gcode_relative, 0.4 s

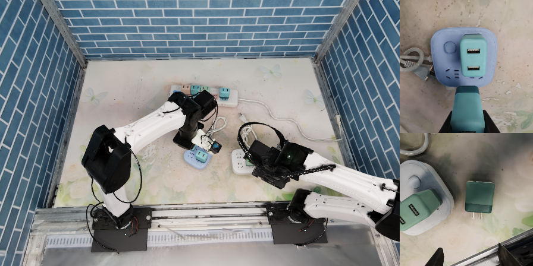R 118 -200 94, 20 -7 -98, -50 -87 -4, 54. L 238 63 112, 2 -3 -100, -86 52 -4, 26. Camera -131 50 901, 46 -3 -89, -3 -100 1

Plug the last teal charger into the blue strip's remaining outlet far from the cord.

T1 G91 G1 X2.0 Y-4.3 Z-13.0 A-0.8 B0.2 C-1.5 S53.3
T2 G91 G1 X-0.3 Y1.1 Z-3.2 A0.0 B-0.2 C-0.2 S0.0
